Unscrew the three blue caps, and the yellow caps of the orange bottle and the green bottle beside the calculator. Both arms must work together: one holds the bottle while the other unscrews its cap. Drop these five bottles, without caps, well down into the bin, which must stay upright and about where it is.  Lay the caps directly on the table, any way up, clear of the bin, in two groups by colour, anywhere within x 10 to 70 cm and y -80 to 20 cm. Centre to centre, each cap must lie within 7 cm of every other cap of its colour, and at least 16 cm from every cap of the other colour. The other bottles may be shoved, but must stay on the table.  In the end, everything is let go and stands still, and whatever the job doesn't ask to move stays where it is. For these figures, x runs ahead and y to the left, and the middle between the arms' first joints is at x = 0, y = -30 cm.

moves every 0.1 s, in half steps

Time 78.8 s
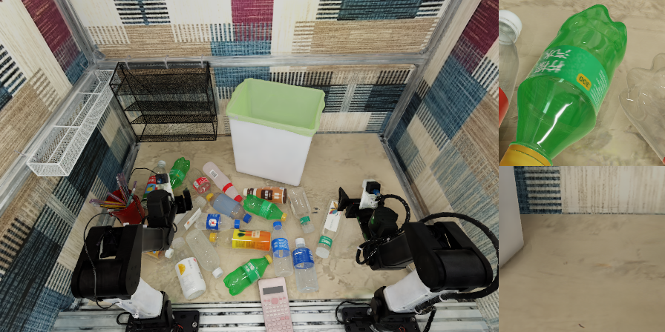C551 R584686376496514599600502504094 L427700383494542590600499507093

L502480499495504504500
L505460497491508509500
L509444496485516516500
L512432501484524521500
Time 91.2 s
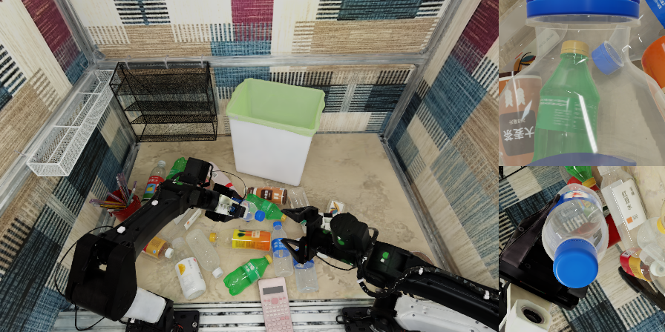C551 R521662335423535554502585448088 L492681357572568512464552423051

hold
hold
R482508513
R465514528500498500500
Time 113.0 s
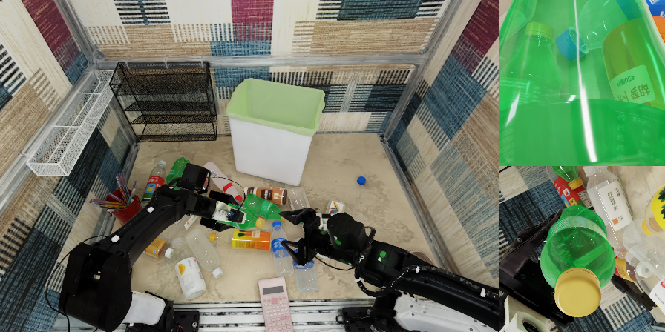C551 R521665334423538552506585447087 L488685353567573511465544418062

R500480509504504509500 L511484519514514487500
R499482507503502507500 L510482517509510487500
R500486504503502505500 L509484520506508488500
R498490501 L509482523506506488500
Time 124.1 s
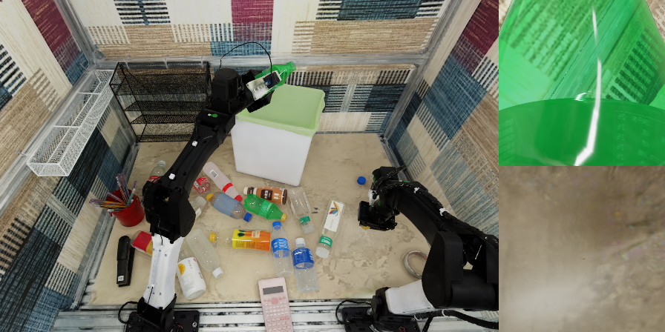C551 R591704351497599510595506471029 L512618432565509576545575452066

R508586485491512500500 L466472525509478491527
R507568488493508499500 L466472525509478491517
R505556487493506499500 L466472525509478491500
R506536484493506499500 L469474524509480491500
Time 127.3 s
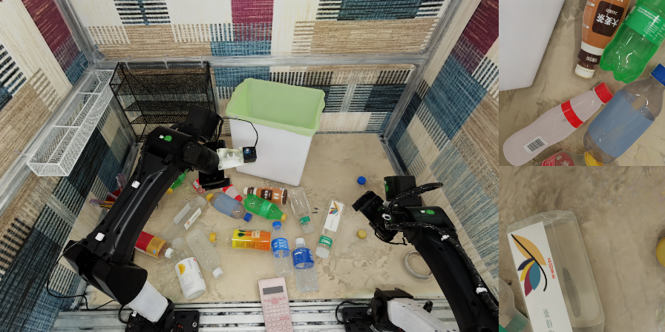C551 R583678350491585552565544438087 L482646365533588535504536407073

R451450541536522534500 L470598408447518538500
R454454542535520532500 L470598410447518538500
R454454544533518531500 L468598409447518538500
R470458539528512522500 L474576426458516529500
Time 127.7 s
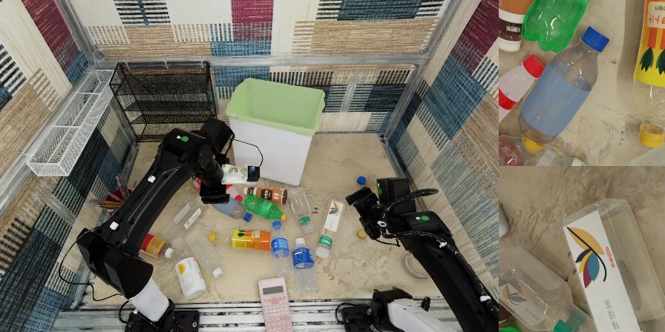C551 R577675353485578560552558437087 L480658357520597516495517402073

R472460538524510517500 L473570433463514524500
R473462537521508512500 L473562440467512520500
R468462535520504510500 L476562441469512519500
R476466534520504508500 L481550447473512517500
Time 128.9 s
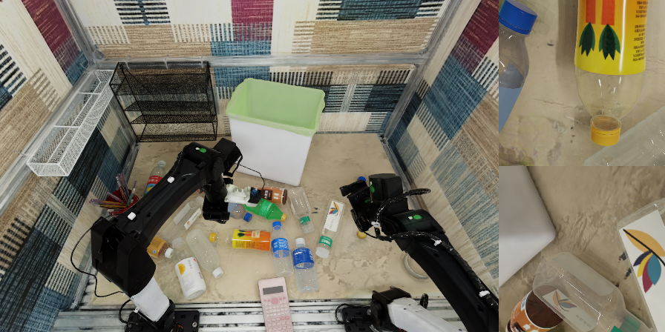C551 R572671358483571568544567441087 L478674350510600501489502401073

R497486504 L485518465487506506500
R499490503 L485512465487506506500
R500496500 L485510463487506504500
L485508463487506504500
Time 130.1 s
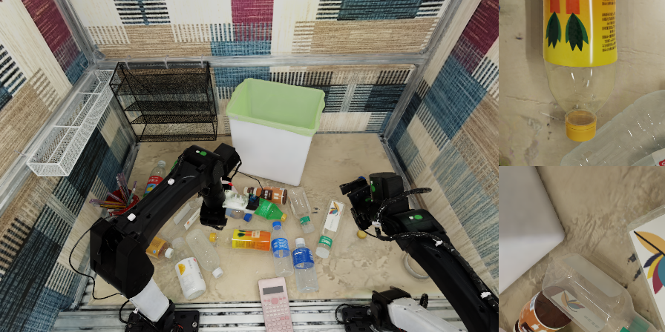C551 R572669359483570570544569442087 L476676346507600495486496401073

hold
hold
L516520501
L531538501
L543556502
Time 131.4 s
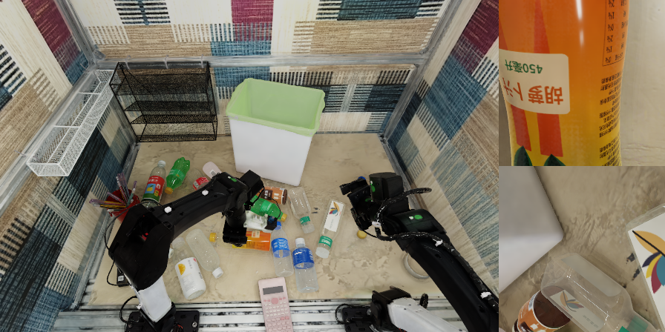C551 R572669359483570569544568442087 L489701343506600492484494402073

L524590517504494498500
L520580519505494497494
L518572518505496497494
L515558517505496497489
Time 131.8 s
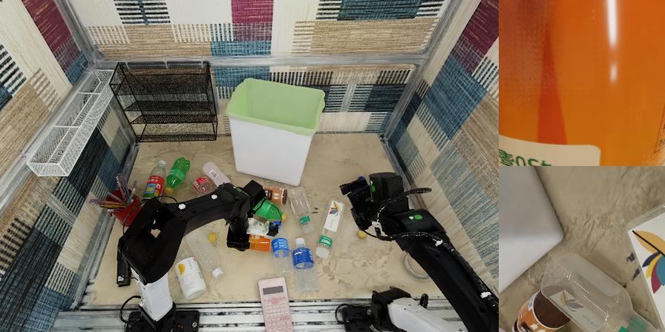C551 R572669359483570569544568442087 L491712343507600493485494401066

L511548515504496500489
L509534514503496501489
L507530510503496501489
L504528509501496502489
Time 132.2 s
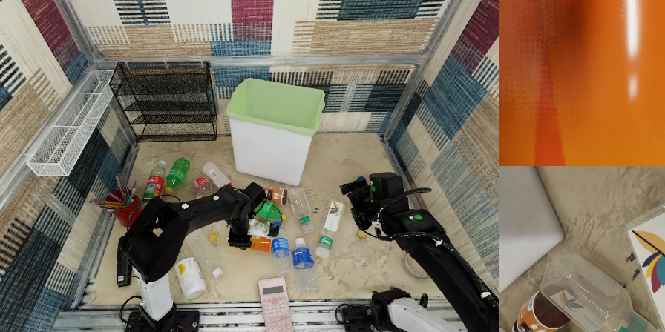C551 R572669359483570569544568442087 L492714344508600494485495401054

L504528509501496502489
L502506510501496502494
L502484510501496502494
L502456510501496502494
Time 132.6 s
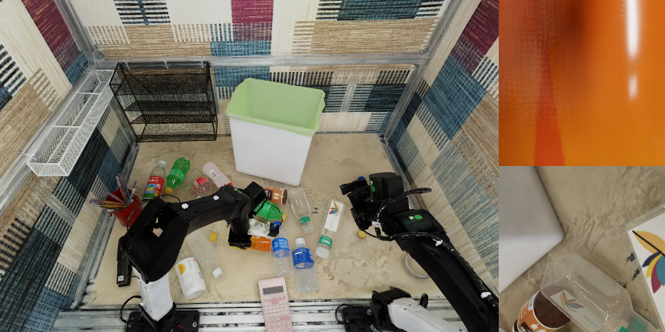C551 R572669359483570569544568442087 L492713344508600494485495401053

L501428511503496501504
L501426511
L496428506503478496500
L493436503500462496500
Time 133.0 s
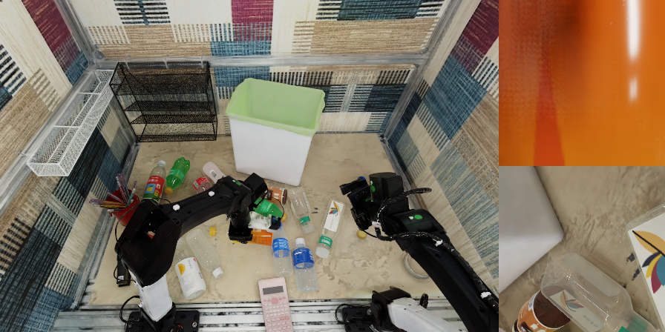C551 R572669359483570569544568442087 L492703345509599495488496401053

L493446503499450494500
L498452505500444491500
L500458509499440489500
L502460513498438487500
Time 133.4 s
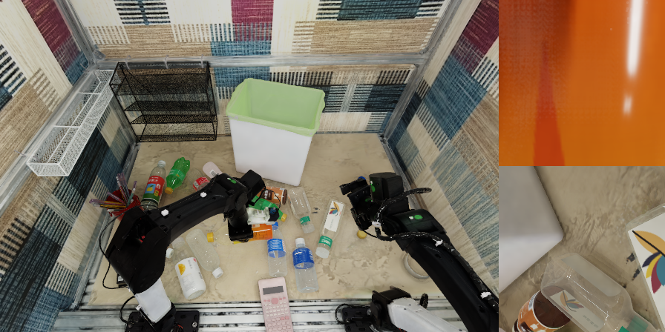C551 R572669359483570569544568442087 L491698343513599496511495401053

L502462513498436487500
L502462514500436487500
L502460514499436485500
L502460514499436485500
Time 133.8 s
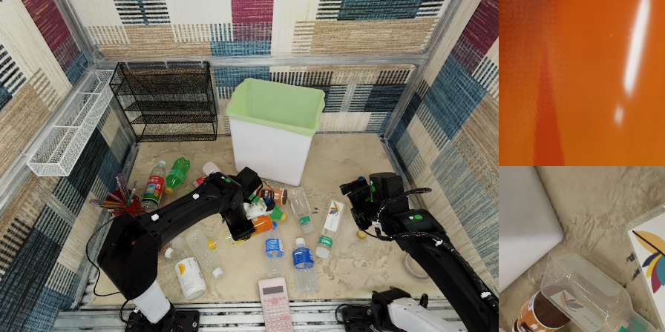C551 R572669359483570569544568442087 L491693342518598499538492408053

L501464515498436486500
L501466515497436484500
L501466515497436484500
L501464515497436484500
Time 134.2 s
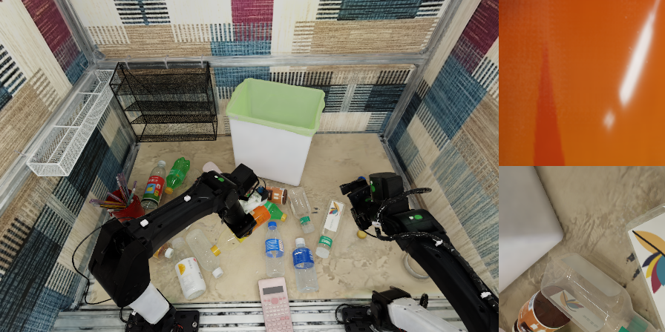C551 R572669359483570569544568442087 L491689342524597503561487422053

L500466513497436484500
L498468514494436483500
L498468514494436483500
L498468514493436481500
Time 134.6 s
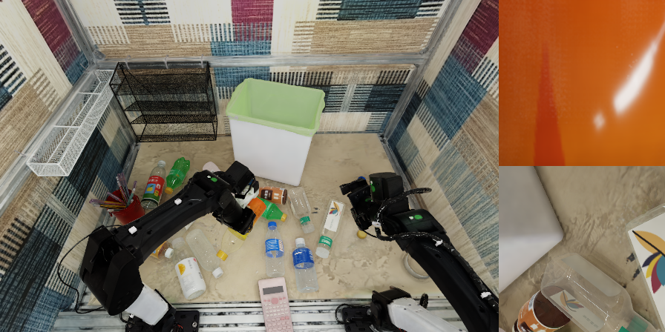C551 R572669359483570569544568442087 L491684341529595507579480442053

R477496493502498504500 L498470514493436481500
R454492487503496507500 L498470514493438481500
R433488481505494515500 L498470514493438481500
R432488479509496523500 L498470514493438481500
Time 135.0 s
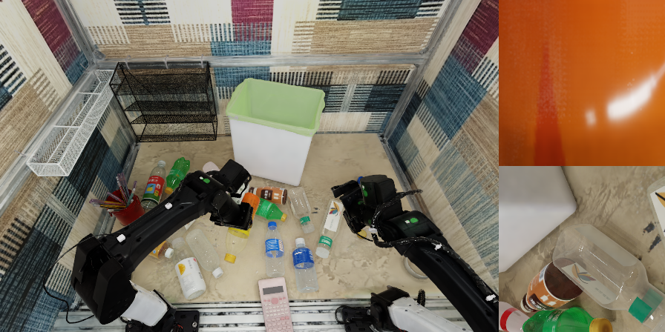C551 R563668356476568569545571446087 L490680340534593511590471467053

R435488480508498531500 L493480514492438479500
R433494481508496536500 L491490513492438479500
R432498477505494538500 L490504520491438477500
R426500475503492539500 L493510528491438477500
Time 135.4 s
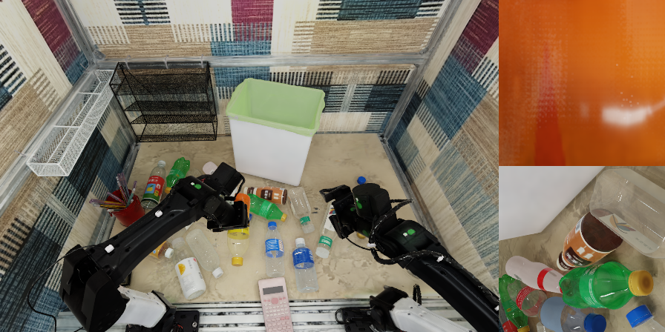C551 R552665351462560571535580451087 L488680338537592514593463494053

R422496475500488542500 L496510537493438477500
R421494473498488543500 L498508543495440476500
R422494471496486544500 L500504547494440474500
R419494465496484546500 L501500548496442473500
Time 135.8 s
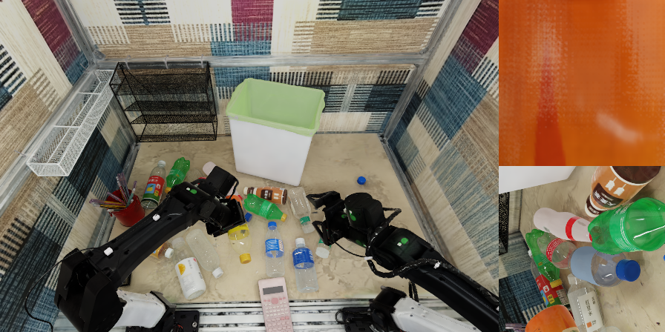C551 R541664346447551567523585453087 L487684340540590519587456522053

R421492465493482545500 L502498550496442473500
R420490463491480546500 L500496551493442472500
R423488464490482545500 L501496553493442472500
R426492462489482541500 L499494554493442472500
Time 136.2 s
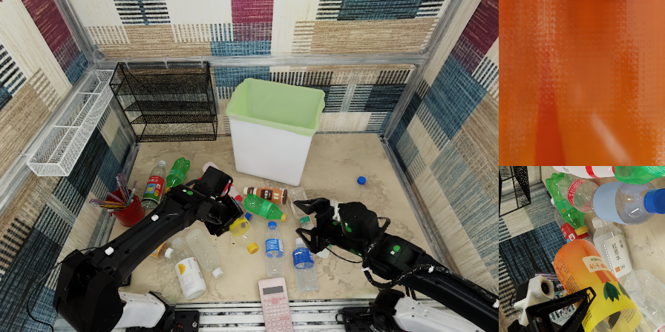C551 R530662340431541560510587452087 L487685344544587524573450547053

R449498476491488528500 L501492544499458479500
R455498479492492521500 L500492542497460479500
R459500480494494516500 L500492542497462479500
R463504478496494511500 L499492540498464481500
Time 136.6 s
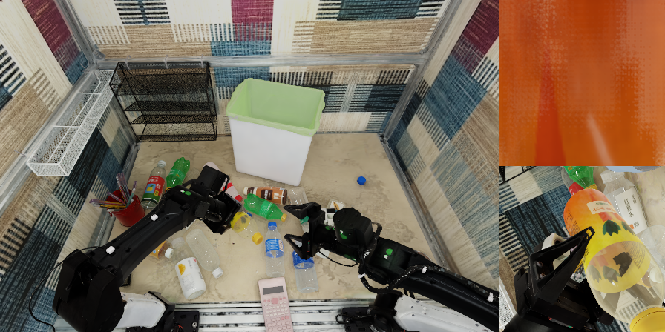C551 R522661336423535554504586449087 L487685347546584528559447562053

R478508491496500506500 L496494544497462479500
R492510502 L497496546497462479500
R498512505 L496496542499468483500
R500512504 L497496541500476487500
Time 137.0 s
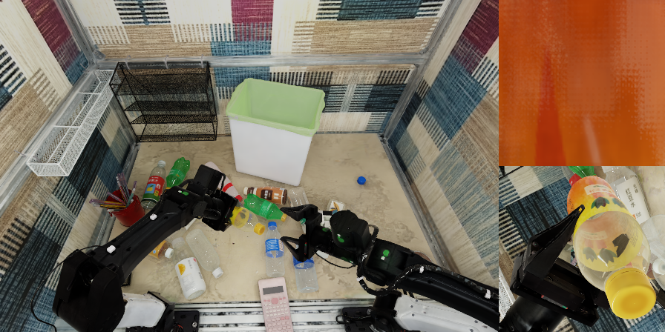C551 R521661335423535554503586448087 L487685350548582531545446571053

R499510503 L499496540502482490500
R498512501 L497498541501484493500
R498512501 L496502542501484493500
R498512501 L496500544501484493500
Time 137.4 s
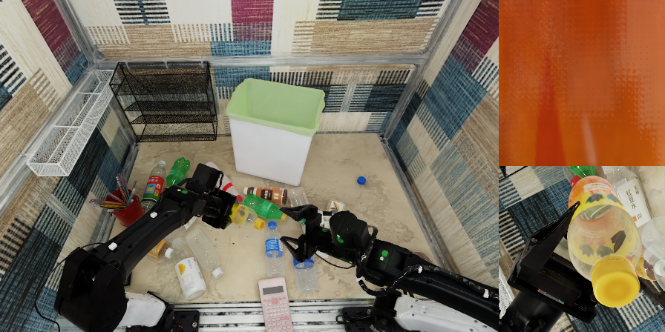C551 R521661335423535554502585448087 L486686352549581532539447575053

R500506500 L497496541504488494500
L501494535505492496500
L502492532507494497500
L504490531507494497500
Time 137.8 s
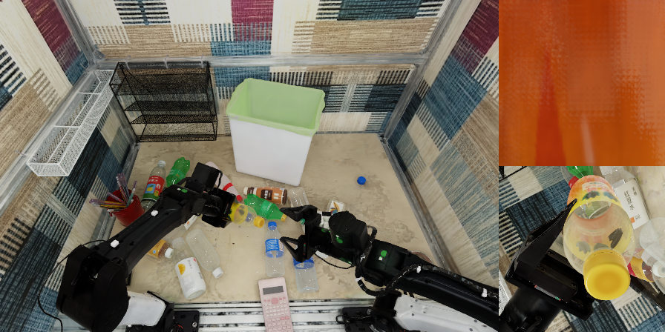C551 R520662335423535554502585448087 L486686353549581532537447576053

L502490532507494497500
L501490530507494497500
L502490528508494498500
L502490519506496499500
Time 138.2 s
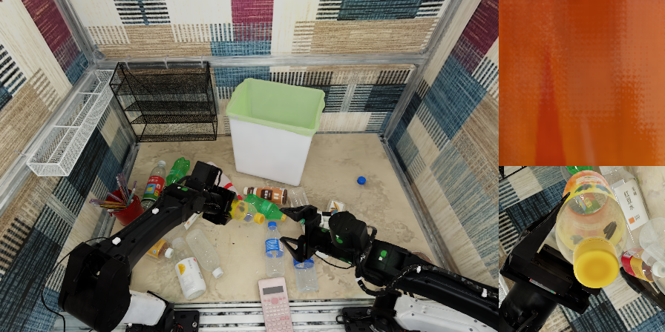C551 R520662335423535554502585448087 L486686355550580534535445576053

L502494513
L499498507
hold
L497502499
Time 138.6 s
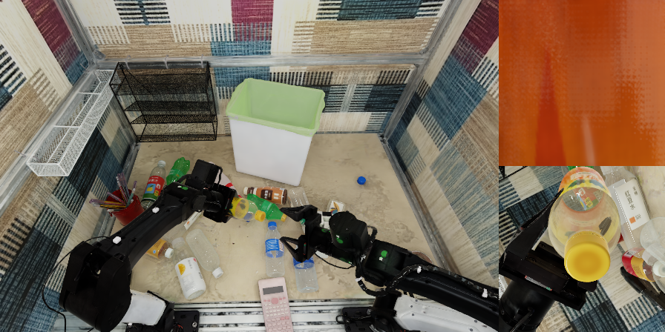C551 R521662335423534554502585448087 L487685357550579536534444576053

hold
hold
hold
hold
R485512514
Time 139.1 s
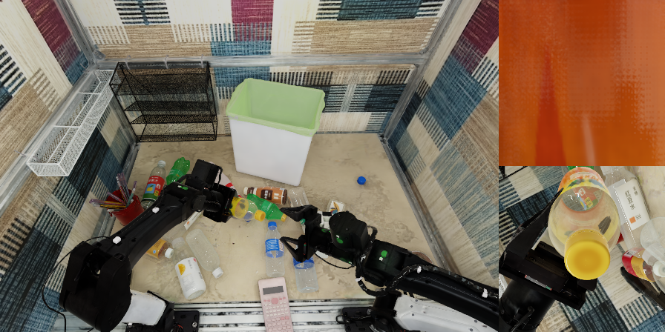C551 R521662335423534554502586448087 L487685357549579536534444576053

R469524528
R451532541 L500502496
R445532542 L500502496
R458512533503498507500
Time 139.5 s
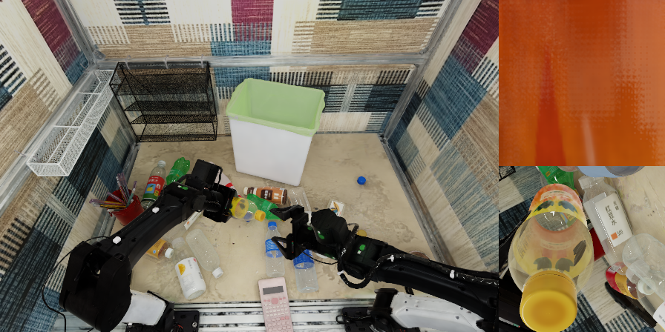C551 R514671340425540553506583445087 L487685357549579536534444576053

R465488530508500512500
R467478529509500514500
R467490529506500508500
R474490524503500507500
